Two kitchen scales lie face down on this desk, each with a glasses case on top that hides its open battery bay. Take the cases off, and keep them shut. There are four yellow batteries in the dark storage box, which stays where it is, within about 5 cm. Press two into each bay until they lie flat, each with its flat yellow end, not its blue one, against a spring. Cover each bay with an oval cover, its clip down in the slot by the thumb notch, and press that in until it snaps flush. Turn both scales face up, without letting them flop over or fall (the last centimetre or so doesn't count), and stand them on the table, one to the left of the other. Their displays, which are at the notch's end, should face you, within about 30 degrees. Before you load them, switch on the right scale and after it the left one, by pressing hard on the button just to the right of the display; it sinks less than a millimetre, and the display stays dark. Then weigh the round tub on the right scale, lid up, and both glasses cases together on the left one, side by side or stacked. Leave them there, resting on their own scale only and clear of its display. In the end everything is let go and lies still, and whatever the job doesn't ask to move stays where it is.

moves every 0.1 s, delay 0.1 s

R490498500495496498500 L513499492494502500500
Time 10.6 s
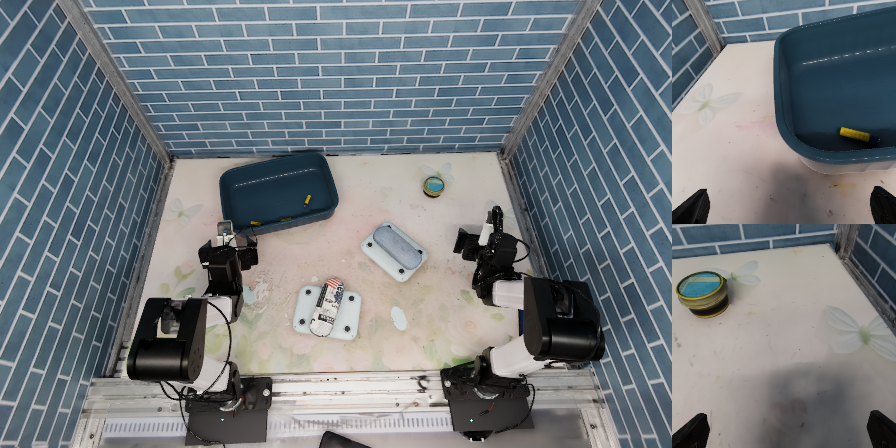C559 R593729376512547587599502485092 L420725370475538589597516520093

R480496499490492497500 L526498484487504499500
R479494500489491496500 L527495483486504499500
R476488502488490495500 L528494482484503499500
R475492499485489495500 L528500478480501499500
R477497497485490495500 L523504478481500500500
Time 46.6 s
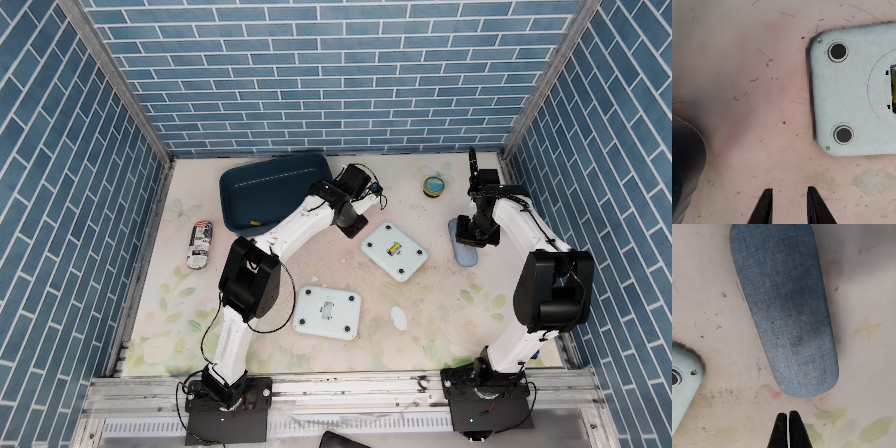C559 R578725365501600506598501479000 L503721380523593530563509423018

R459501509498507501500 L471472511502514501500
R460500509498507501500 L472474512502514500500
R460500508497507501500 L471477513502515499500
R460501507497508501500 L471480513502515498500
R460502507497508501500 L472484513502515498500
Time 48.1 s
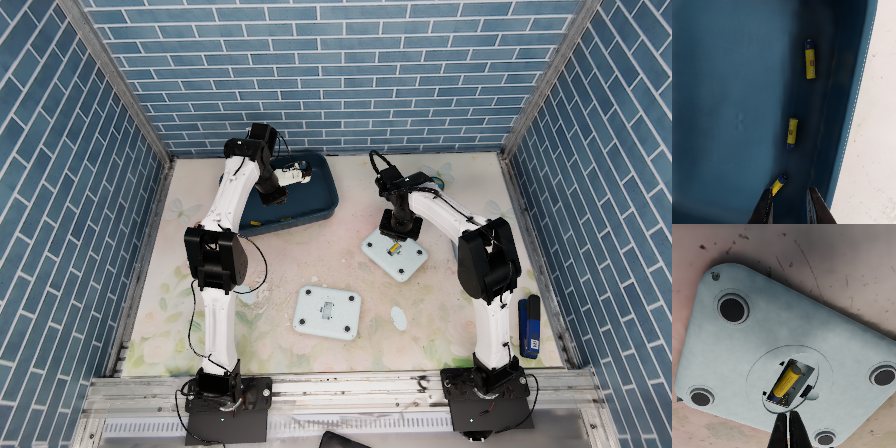C559 R535733372499600500594501467000 L452715395517597516538508408018

R498509499 L507533501494509497500
R499506499 L511535503495507496500
R499506498 L511535503495506496500
R500506497 L513531504497505496500
R500506497 L514526504499505496500
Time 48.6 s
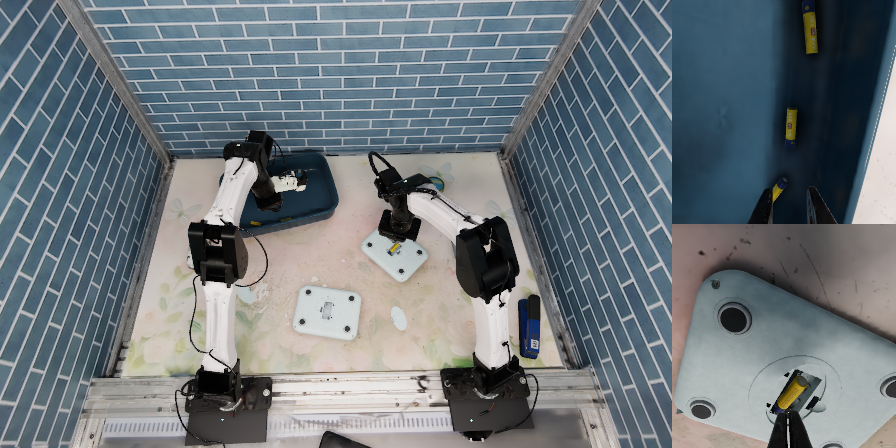C559 R535734373499600501594502466000 L451725394516598507534502406018

R500505497 L515524505500505495500
R500504498 L514523506500504495500
R500502498 L513521506500504495500
L514521506500504495500
L514521504500504495500
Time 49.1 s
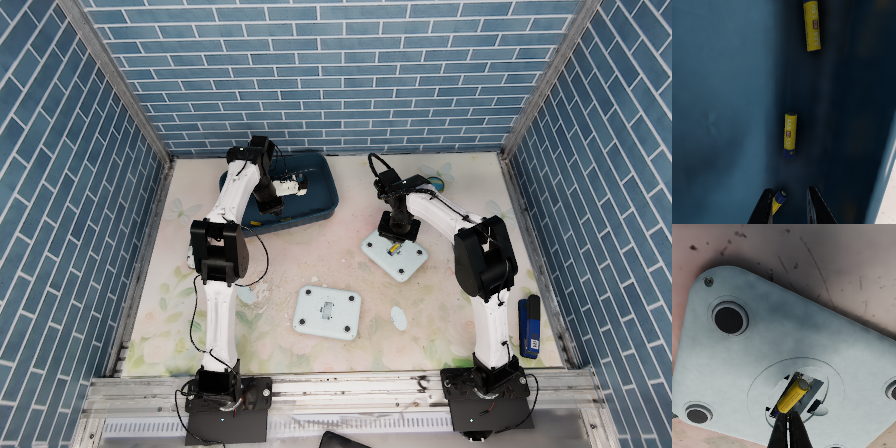C559 R535736373498600499594501466000 L451729394516599506534501406018

L514521504499504495500
L514519504499504495500
L514515505500504495500
L514511505501504495500
L514507506502504495500
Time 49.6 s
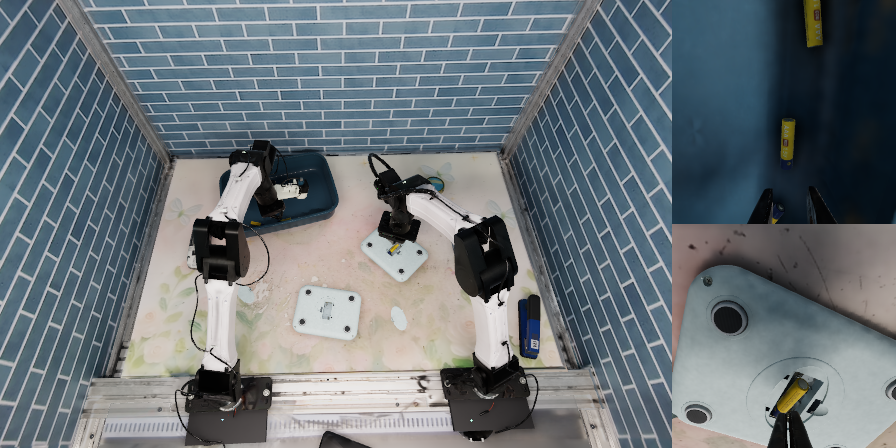C559 R535736372498600499594501466000 L451733394515599504534498406018

L514507506502504495500
L514507505502504495500
L514507505502504495500
L512507504501503496500
L509507501500503497500
L504506499
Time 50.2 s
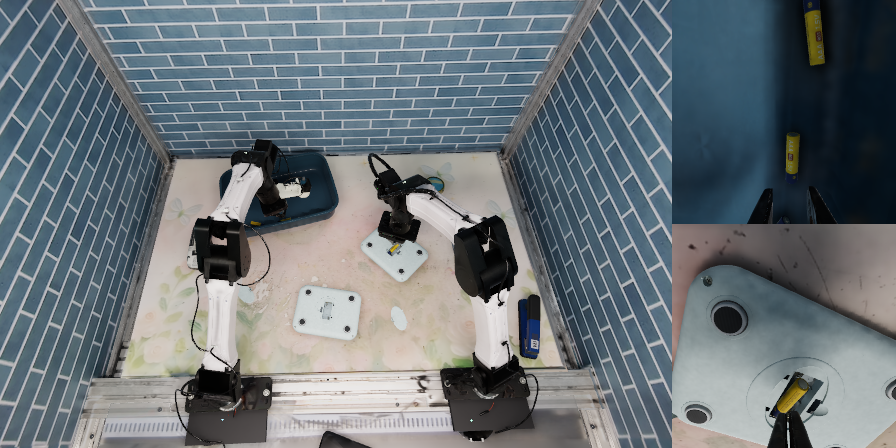C559 R535736372498600499594501466000 L454734396519598506531499405018

L501503499
hold
hold
L499498500
L499498500
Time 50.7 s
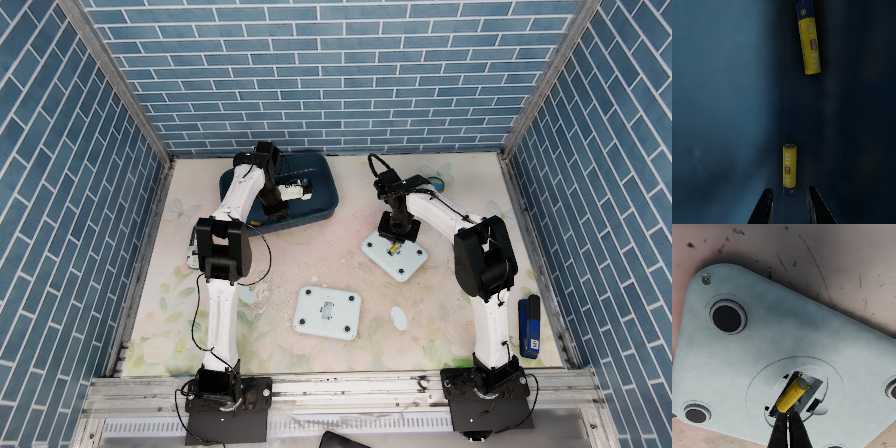C559 R535736372499600499594501466000 L454735395520598505530499405018

L499498500
L499498500
hold
L499498501
hold
R503506500501500500504 L501504501
R505512499 L502509501501501500500
R504515500 L503514500
R501511506503501501500 L504519499501501501500
R498509510504501502500 L504514501
R498511510504501502500 L504509503503501500500
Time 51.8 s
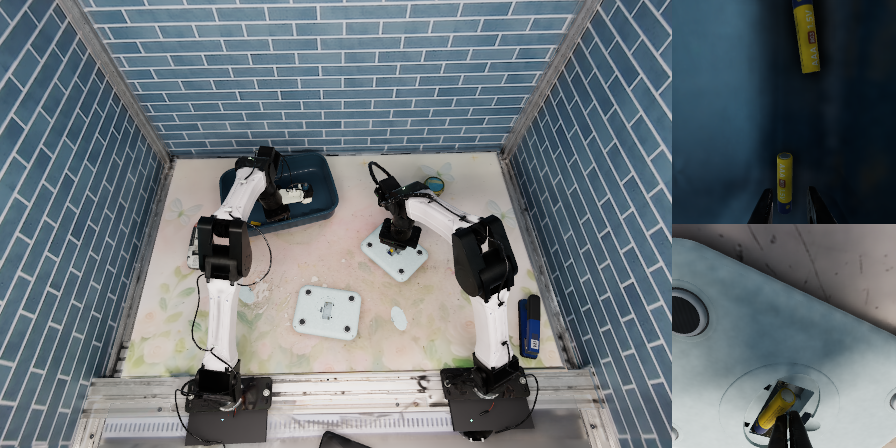C559 R536741370500600496594499466000 L455741394520598503530497405018

R499514509503501501500 L502505505503501500500
R499516508 L500506503
R499520508 L500505502
R499524508 L500506501
R499524508 L500505500
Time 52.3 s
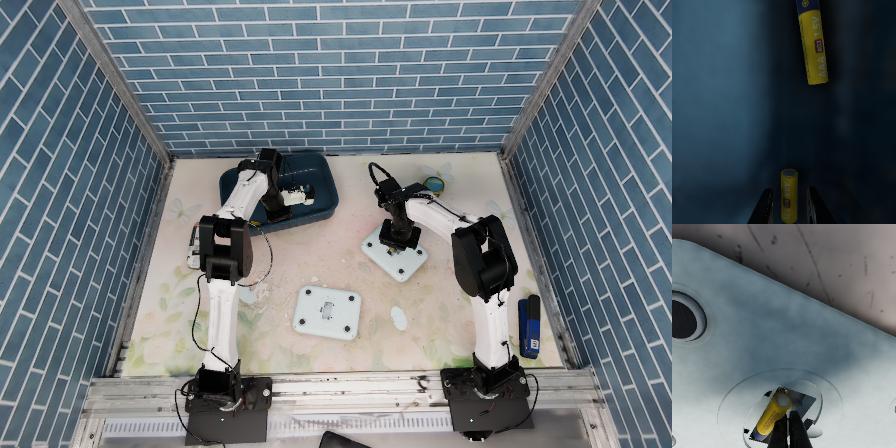C559 R536742369500600497594499466000 L455742395520598506529499404018

R499524508 L500504500
R500524509 L500503499
R500524509 L500504499
R499524508 L500504499500500501494
R499524508 L500502499500500501494
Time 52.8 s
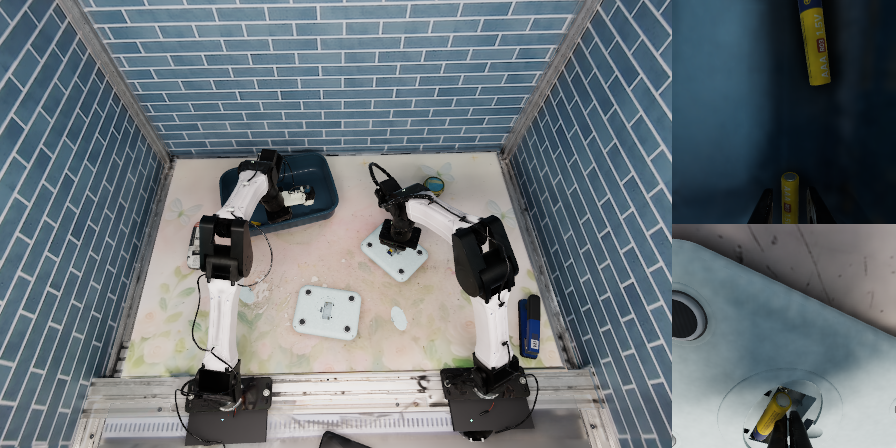C559 R536742369500600497594499466000 L455743395520598506529499404016

R499524508 L500501500501500501491
R500524508 L500500500501500501493
R499524508 L499499500501500501495
R499524508 L499499500501500501495
R499524508 L499499500500500501495
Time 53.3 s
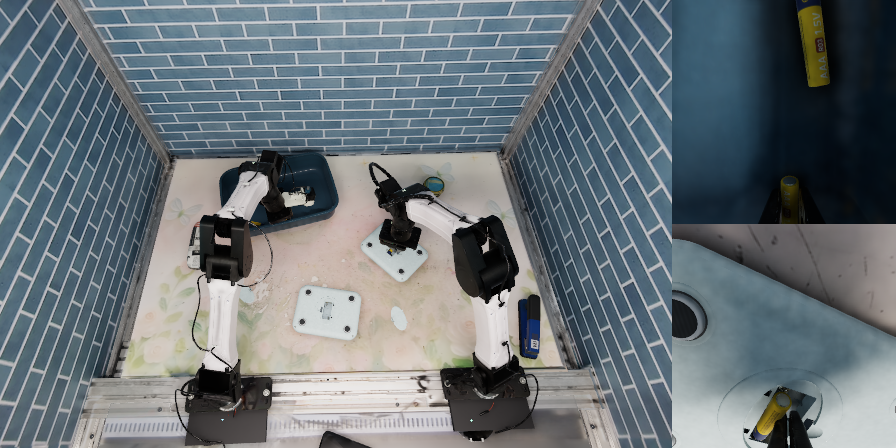C559 R536742369500600497594499466000 L456743395520598506529500404009

R500524508 L499499500500500501504
R499524508
R499515508
R499506508
R500497508 L498486499
R500489508 L497473499
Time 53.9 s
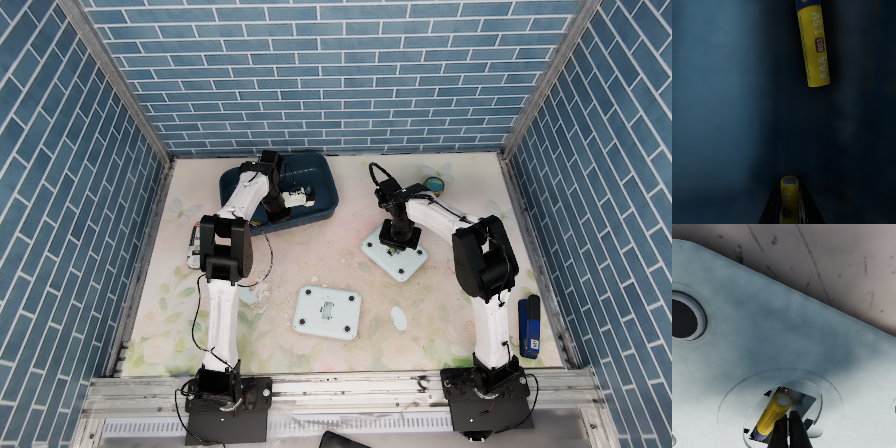C559 R536741369500600497594499466000 L456743395519598506529500404009

R499483509 L497458500503500499500
R499478509 L498448501505500498500
R500477507 L498445499506500497500
R501483505 L500437498508499497500
R501487504 L502432497510498496500
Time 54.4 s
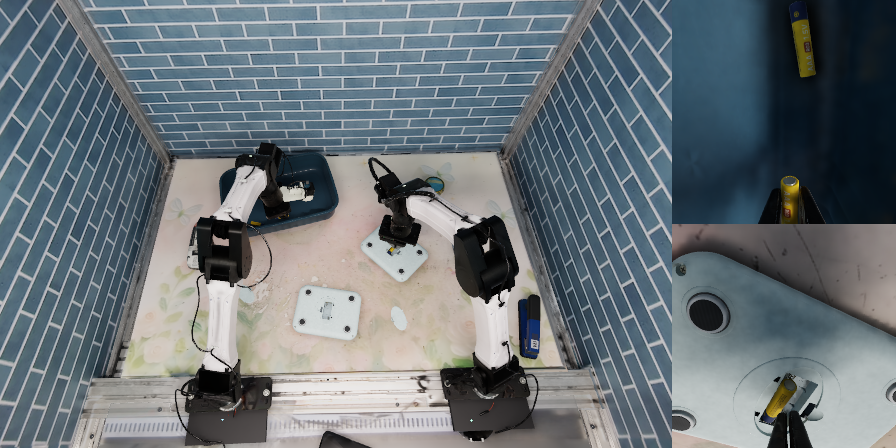C559 R536737370499600497594500466000 L455732395519598508529502404009

R501489505 L503438496510498496500
R500489507503501501500 L507446487509493497500
R500490507503501501500 L511455477507488497500
R500489508504501501500 L516467466505483498500
R499490507503500501500 L519472466505479498500
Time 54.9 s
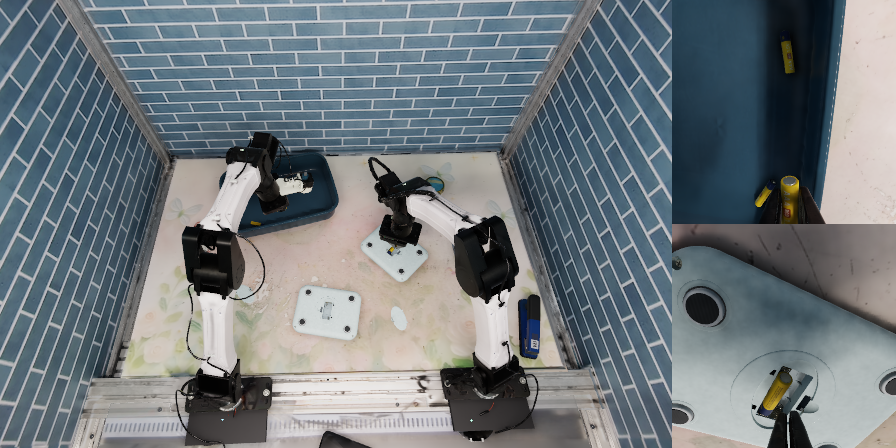C559 R536737370500600497594499465000 L457716386518597515534508406009

R499492505 L515478478506480497500
R500494504 L514483480506478497500
R501496502 L514488478505477497500
R501497500 L512490476504477498500
R501498500 L515487475505477497500
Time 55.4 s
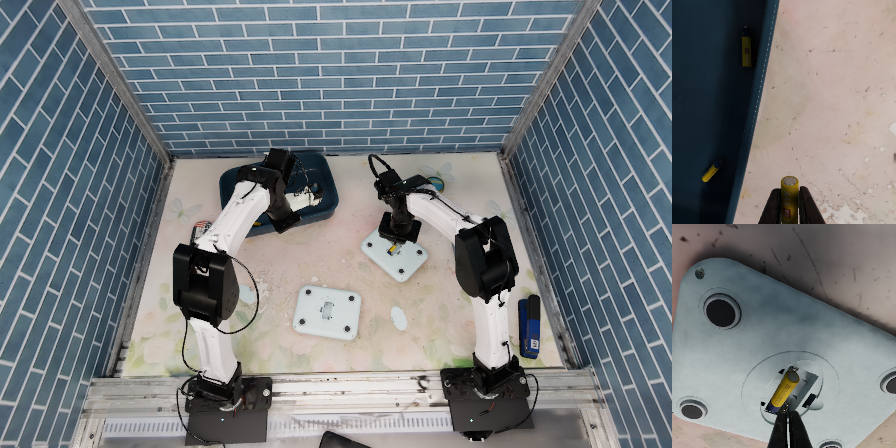C559 R535735371499600498594500465000 L464714372511598518553510415009

R500498501 L517487473505476497500
L514489475505477497500
L514492474505476496500
L514496473505475495500
L512497475505476495500
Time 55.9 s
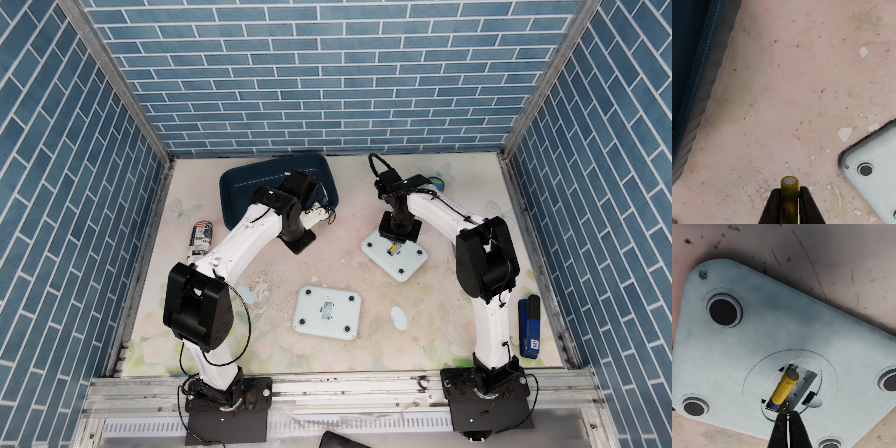C559 R535735372499600499594501465000 L471715358506598521569511429009

L515499475506476493500
L515501476507475492500
L514503477507477492500
L515506478508477490500
L516508480510476489500
